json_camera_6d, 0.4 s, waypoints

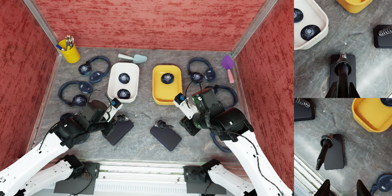R 155 89 691, -29 11 95, 74 -60 30, 34. L -144 93 762, 40 -5 92, 73 62 -29, 16. Camera 901, 1 -43 -90
{"right": {"position": [0.155, 0.089, 0.691], "rotation": [-0.606, -0.790, -0.091, 0.740, -0.602, 0.299], "gripper": 0.034}, "left": {"position": [-0.144, 0.093, 0.762], "rotation": [0.551, -0.786, -0.281, 0.733, 0.616, -0.288], "gripper": 0.016}}

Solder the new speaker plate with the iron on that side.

{"right": {"position": [0.121, 0.118, 0.678], "rotation": [-0.647, -0.745, -0.162, 0.674, -0.658, 0.334], "gripper": 0.034}, "left": {"position": [-0.143, 0.091, 0.760], "rotation": [0.543, -0.786, -0.296, 0.733, 0.616, -0.289], "gripper": 0.000}}
